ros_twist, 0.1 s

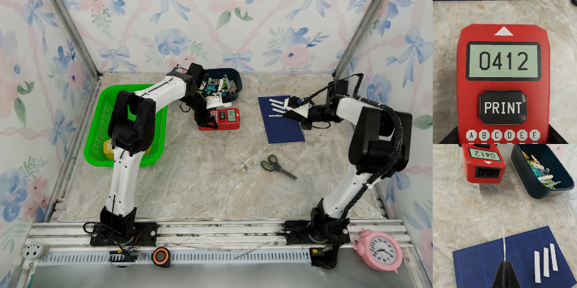R 400 -250 121, 40 72 -57, 91 -23 34, 0. L 418 19 78, 2 -55 -83, -100 -6 1, 71. Camera -182 29 842, 53 -2 -84, -1 -100 1

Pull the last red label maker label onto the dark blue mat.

right_twist: {linear: {x: 0.139, y: -0.094, z: -0.131}, angular: {x: -0.11, y: -0.42, z: -0.11}}
right_gripper: {position: 0.000}
left_twist: {linear: {x: -0.002, y: 0.000, z: -0.046}, angular: {x: 0.00, y: -0.04, z: -0.04}}
left_gripper: {position: 0.060}
